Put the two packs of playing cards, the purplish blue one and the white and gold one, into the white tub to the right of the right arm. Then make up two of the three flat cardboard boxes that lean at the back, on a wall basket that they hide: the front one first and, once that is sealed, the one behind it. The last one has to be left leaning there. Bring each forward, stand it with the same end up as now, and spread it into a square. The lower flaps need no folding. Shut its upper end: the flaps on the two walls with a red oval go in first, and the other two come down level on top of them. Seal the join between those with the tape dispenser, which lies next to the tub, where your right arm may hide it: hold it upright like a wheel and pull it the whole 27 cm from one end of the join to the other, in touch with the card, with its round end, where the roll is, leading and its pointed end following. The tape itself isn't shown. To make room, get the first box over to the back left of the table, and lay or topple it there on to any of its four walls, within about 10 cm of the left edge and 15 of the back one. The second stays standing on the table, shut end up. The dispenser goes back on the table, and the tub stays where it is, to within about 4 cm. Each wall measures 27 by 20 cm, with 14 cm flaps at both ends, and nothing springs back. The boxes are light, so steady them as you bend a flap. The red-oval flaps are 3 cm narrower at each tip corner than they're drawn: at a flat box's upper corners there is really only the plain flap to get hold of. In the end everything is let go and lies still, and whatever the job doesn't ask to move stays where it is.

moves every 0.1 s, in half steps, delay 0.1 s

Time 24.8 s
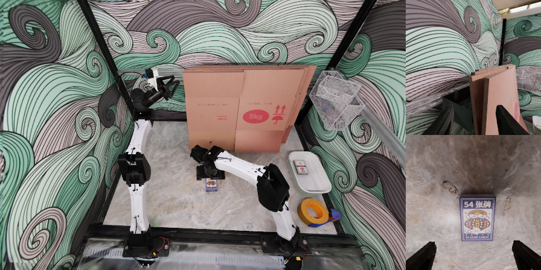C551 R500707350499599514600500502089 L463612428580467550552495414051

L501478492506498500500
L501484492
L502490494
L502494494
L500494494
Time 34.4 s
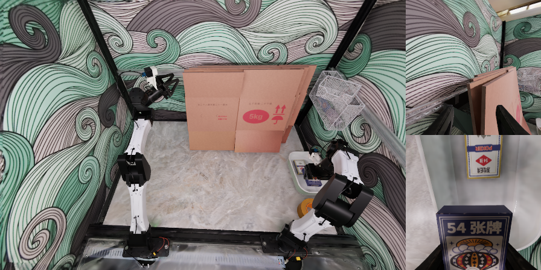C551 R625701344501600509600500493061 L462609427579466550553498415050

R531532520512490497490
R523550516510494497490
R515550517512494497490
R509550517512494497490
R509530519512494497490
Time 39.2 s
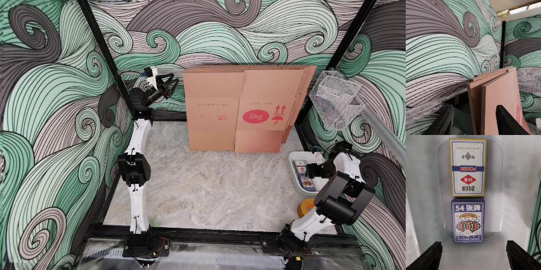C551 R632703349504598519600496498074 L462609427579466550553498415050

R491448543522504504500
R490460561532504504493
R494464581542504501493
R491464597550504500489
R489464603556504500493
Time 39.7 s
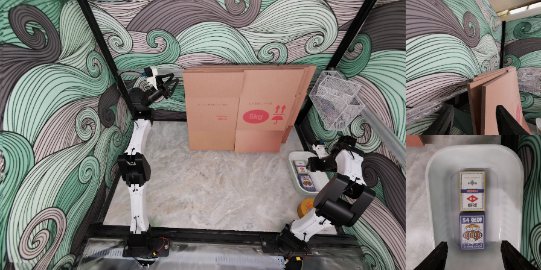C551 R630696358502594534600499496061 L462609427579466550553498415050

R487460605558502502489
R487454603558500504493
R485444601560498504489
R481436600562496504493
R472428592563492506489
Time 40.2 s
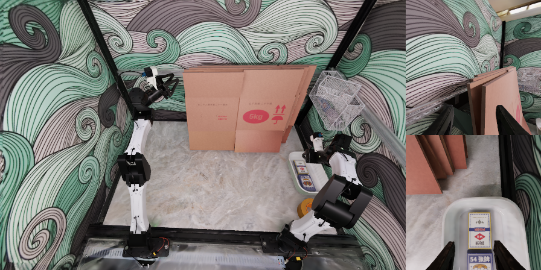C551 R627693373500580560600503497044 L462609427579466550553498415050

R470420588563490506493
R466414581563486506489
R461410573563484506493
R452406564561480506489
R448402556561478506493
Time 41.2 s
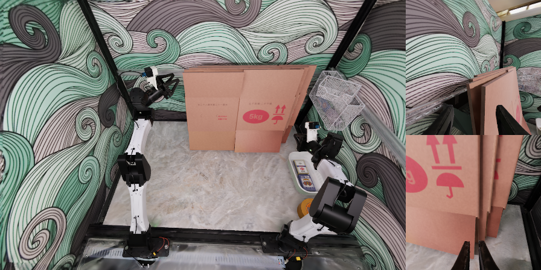C551 R610672392477531592597508522009 L464609427580466550552498415050

R467434508532484500500 L537496507
R470442504528486500495 L523508516
R472448502524488498495 L514524527496494498500
R472454500522490500500 L516524529496494498500
R472460500520490499500 L514524527496494500500
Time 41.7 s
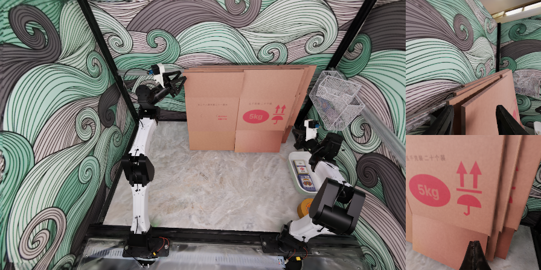C551 R605665393468516593595504532000 L472604425580464548551500414050

R476462500518492499500 L518524525
R478464500518492499500 L518522523
R478464500516492501500 L516522525
R480466499516492501500 L514524525
R484470499514494499500 L510528525
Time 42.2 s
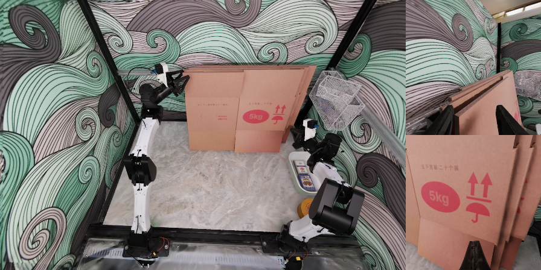C551 R601662392463510592593502537000 L475603425580464548552500414050

R488476499510496499500 L504530526494498500500
R492480501508498499500 L500528524
R494482500506500500500 L500526522
R494482502506500500500 L499528520
R494484502506500500500 L499526520
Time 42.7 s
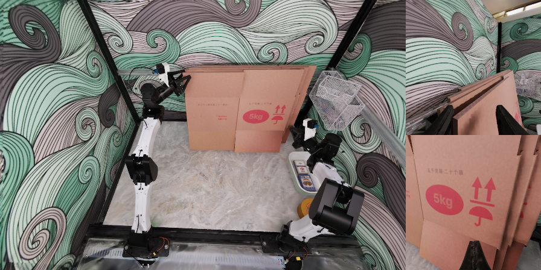C551 R600660392461508592592501539000 L476604426580464548552500414050

R496486502 L499524518
R500490502 L499518514
R502494500 L498508506
L498494498
L498490494
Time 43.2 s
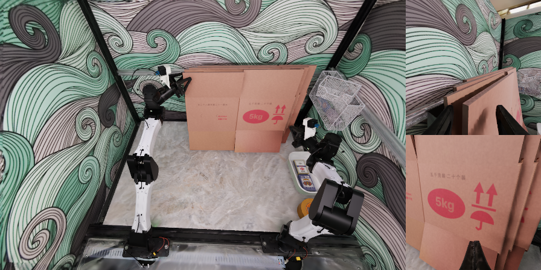C551 R599658392461505592592500540000 L476608429580466550552497415050

L500490494
L500494496
L500494496
L500494496
L500494496
L498494496
L500496496
L500496496
L500496498
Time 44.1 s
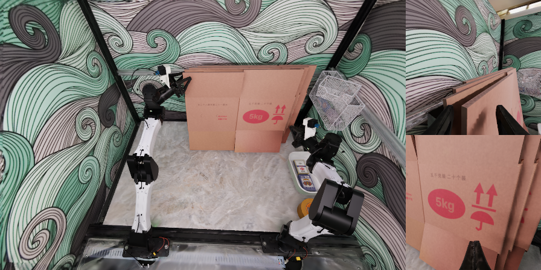C551 R599658392461505592592500540000 L476608429579465550552498415050

L500496498
L500496498
L500496498500500500460
L500496498500500500460
L500496498500500500468
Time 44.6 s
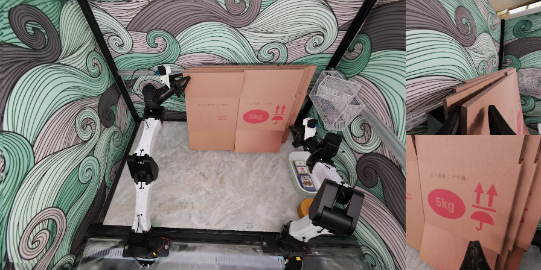C551 R599658392461505592592500540000 L476608429580465549552498415026

L498496500500498500481
L498496500500498500481
L498496500500498500481
L502486478500506500490
L505476456500512502490
L507468431498522504490
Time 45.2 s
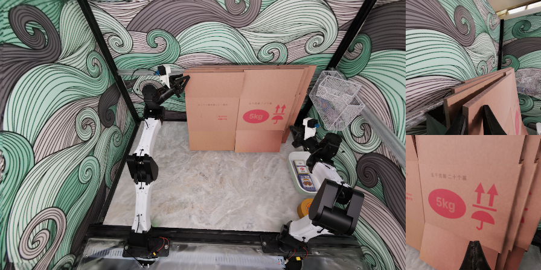C551 R599658392461505592592500540000 L476608428580466549551497414019

L510462415500528504490
L511462403504532504483
L513466399504532504485
L508472421506524502487
R495500516 L508478419508520501488
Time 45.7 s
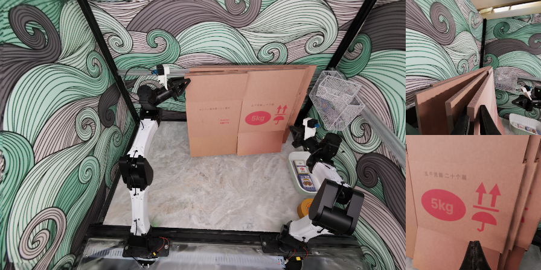C551 R599658392461505592592500540000 L479603413589470535535494407011

R492502531 L506480413508514499490
R491502537 L504482419508512499491
R493502547 L506480413510510499492
R498500552 L506482411510506499493
R499498548 L505486423510502497494
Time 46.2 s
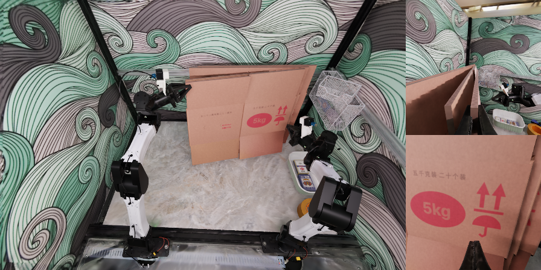C551 R597659396460506591592501540000 L481602399592471527526493404006

R498498550 L504484417510502497494
R498498552 L506482413512500497494
R497496548 L506482417510502497494
R498492532504494502500 L515474407508504499494
R499488516502486502500 L519472402506504500494
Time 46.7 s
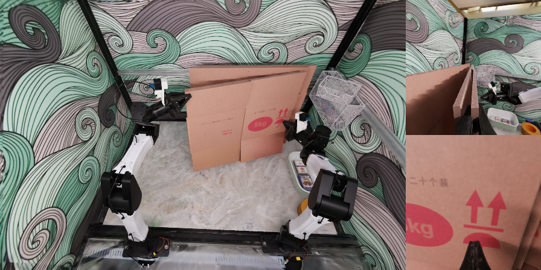C551 R595660404460507591592500540000 L482603385592470527527494404006

R499486508502484502500 L516476417
R492484503502478500500 L516476415502502496494
R492488501502476500500 L520478412
R496490502502478500500 L522480416498506494494
R486486497504474500500 L525476404498508496494
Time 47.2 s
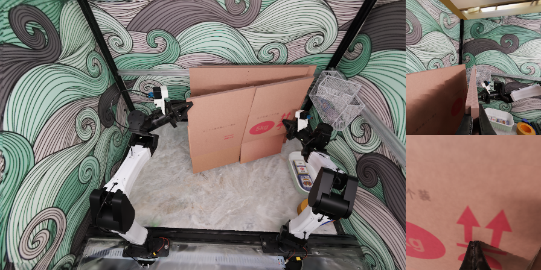C551 R594659404452506587588502548000 L484601372591470530530495405006

R479484493504472498500 L527474394498512496495
R480488495504474498500 L525476398500514496495
R469486492504470498500 L528476390500516496495
R461486489504468498500 L530478386500516496495
R461490489502468498500 L529482394500518498495
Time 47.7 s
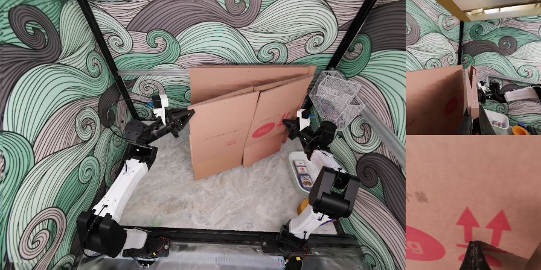C551 R592656402443506582582502557000 L486600359589469534534492406006

R447484484504464498500 L528480388500518498495
R436482480504462498500 L526484386502518498495
R437484482504464498500 L523488398502518496495
R420478478506462500500 L520488392502520496495
R410472470508462499500 L520488388502520496495
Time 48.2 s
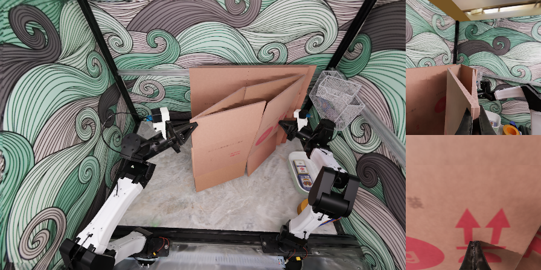C551 R586656399432507573573503568000 L489599344589470535534491406006

R426472473508468499500 L518488409502518496495
R419470466508470497500 L516488409504518496495
R417466462508474497500 L514490413504518496495
R403464457508472497500 L512494411504518496495
R393464456508470499500 L508494413504518496495
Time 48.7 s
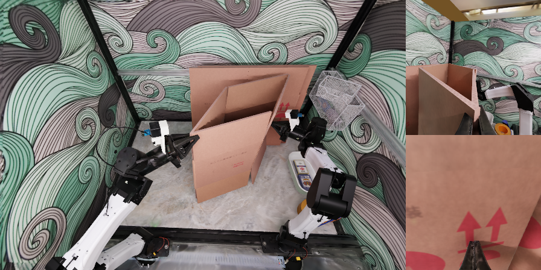C551 R573655395422507563563504578000 L490599330589469535534491406006

R395466457508470499500 L507498425504518496495
R399470459508470499500 L509502433504516496495
R403470457508470499500 L510504441504516498495
R403470455506468500500 L510504445506516498495
R404470451506468500500 L510504445508516497495
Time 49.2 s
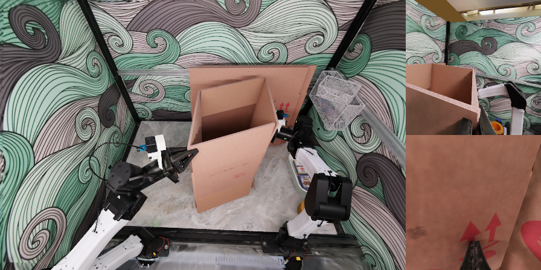C551 R554652390414507550550503586000 L489600320589469534533491406006

R410470450506468502500 L510504445508516495495
R431470459508474501500 L511502453508516495494
R457472459510482501500 L515506451508516497494
R479476459508488501500 L516508447510516497494
R487480459508490501500 L518508443512516497495
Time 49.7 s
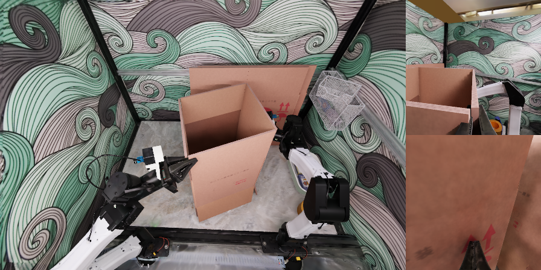C551 R542650384409507540540503591000 L489602313589468533533494406006

R488478467508490501500 L517504453510516497495
R492480471508492501500 L515502459508516497495
R496482474508492501500 L515502463508516495495
R498482474506494502500 L515502463508516495494
R500482476506494502500 L513502463506514496495
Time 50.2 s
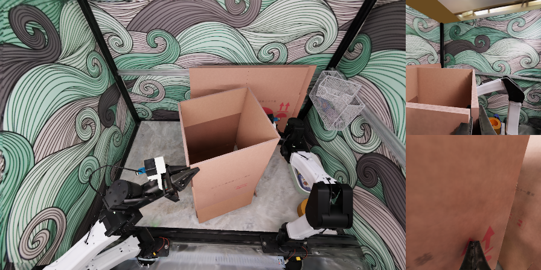C551 R542650380409507540540503591000 L490605308589467531532498405006

R502482478508496501500 L514500465506514496495
R504482478508496501500 L514500465506514496495
R505484480506496502500 L512498469506514494495
R503484486506496502500 L510498473504514494495
R499486488504494502500 L511496479504514496495
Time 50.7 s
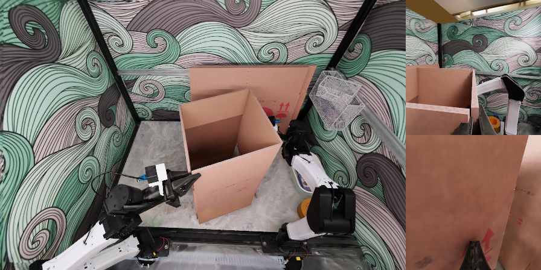C551 R543650378409506541541502591000 L491606305590467530532500405006

R497488490504494502500 L511496481502514496495
R497490492502494502500 L513496481502514496495
R497490492 L513496481502514496495
R497490492 L511496483502514496495
R498492494 L511494483502512496495
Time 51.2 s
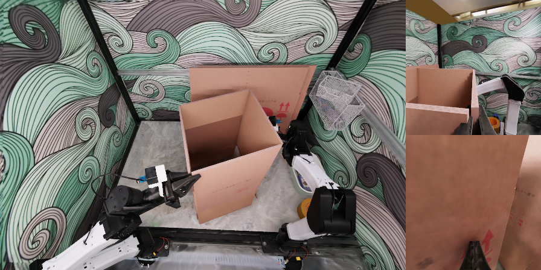C551 R544649377409506540540501591000 L491607304589466530531500405006

R498492496 L509494485502512498495
R498494496 L507494485502512498495
R498494498 L503494486502510498495
R498496500 L501494486500508498495
L499494488500508498495
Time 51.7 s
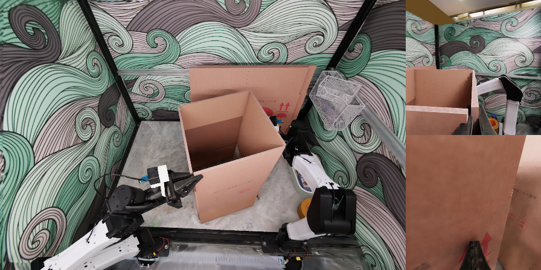C551 R544648376408505539539501592000 L492607304590466527529501404006

L497494490
L497494490
L497494492
L498494496
L496496498
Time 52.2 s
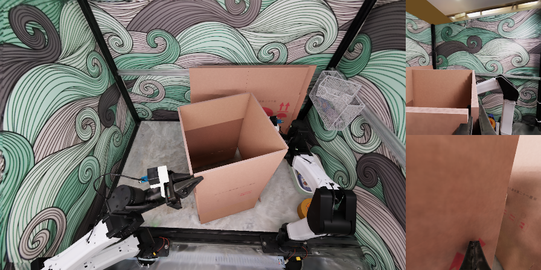C551 R544648376408504538538500592000 L492607303591466524526501403006

L496496500
L496496500
L496496502
L496496502
L496496502
L496496502
L496496502
L496496502
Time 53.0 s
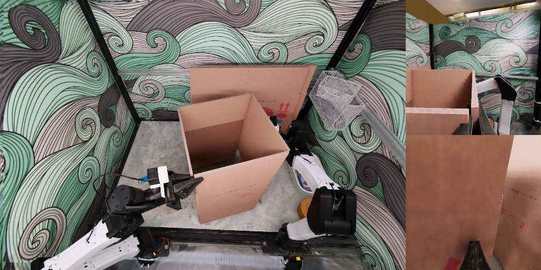C551 R543648376408505538539500592000 L493606302591466523525500403006

L496496502
L496496504
L498496504
L498498504
L498498504500496500517
L498498504500496500517
L498498506502494500513
L501512520498490504500
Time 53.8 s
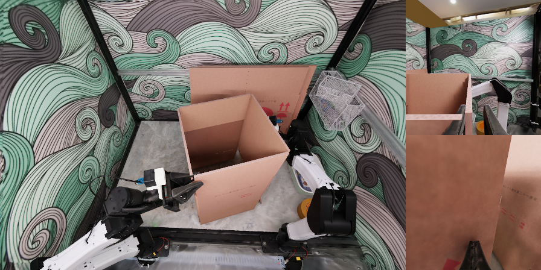C551 R543648376408505539539500592000 L492604299590462519521501402021

L506520524495488508500
L508522522495490508500
L481522513495492510500
L452520505497492508500
R520486493500506494500 L430516499497494508500
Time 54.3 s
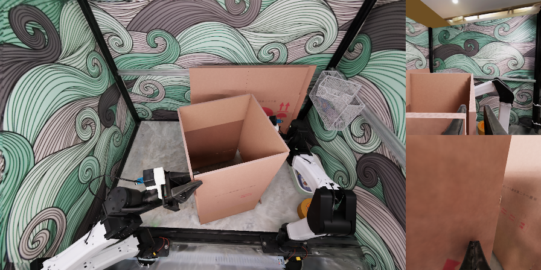C551 R543648376408505539539500592000 L490605301590463523525501403021

R535470483497508490500 L427518491497498510500
R546448471497512488500 L442524500491500517500
R551432456497514488500 L461536513486502523500
R533454460495510490500 L482532503485510519500
R523460456493508492500 L488528501485512519500
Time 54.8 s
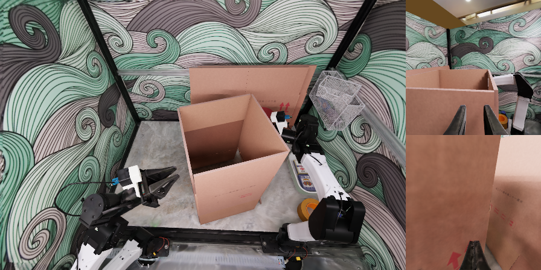C551 R550638374411509544544498590000 L475605306587468536539503408021

R519464457490508495500 L492524505485510521500
R523452454490510497500 L483518521487502521500
R522434448496512498500 L487522541484498523489
R518428443498510498500 L490530555480498526489
R516432443496510498500 L492530561478498526494
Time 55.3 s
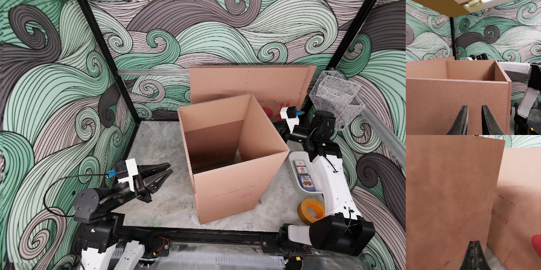C551 R554627366414512549550498587000 L470606310589479540542504409014

R514434447494510500500 L491528567480496528489
R514438447492510501500 L491528569480494528489
R514440449492510501500 L491528567482492527500
R482466449490494497500 L522536555484508525500
R448496452489476493500 L553540542486524523500
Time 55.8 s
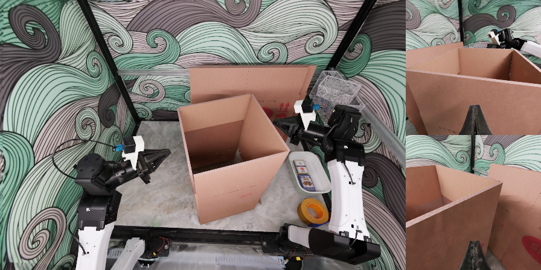C551 R557610357417513555555497583000 L469606324588497547547503412000

R447522466487474493500 L554538526489526517500
R442538472483468491500 L558536526491524517500
R438542472483464487500 L562532524493522519500
R448530474489470489500 L549518513497518514500
R446536470491468487500 L551524512497514518500
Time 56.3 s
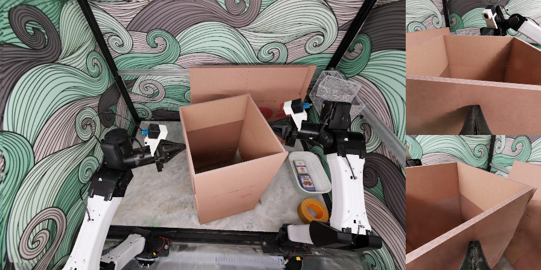C551 R546610351410520538539497592000 L481612331595510531531500405000

R441546466489466483500 L556538520494510525500
R431556467490464479500 L568550521492508531500
R432570471488470477500 L568568523490506533500
R446572474488478477500 L552576522488500533500
R459574481490486479500 L539578519490496531500
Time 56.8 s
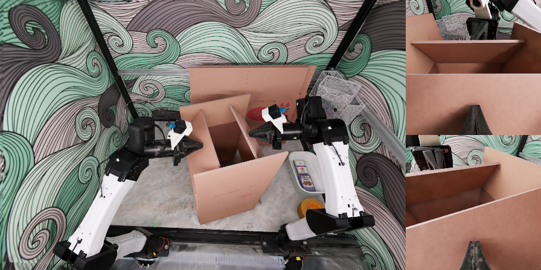C551 R533617346407532518518496598000 L494617335594525522522501402000

R469576490491492481500 L529574516492496529500
R476576496491496483500 L523572512492496525500
R486552497497500488500 L515558511493496519500
R492536497501502490500 L509554509493496517500
R496530496502502494500 L507552508493498515500
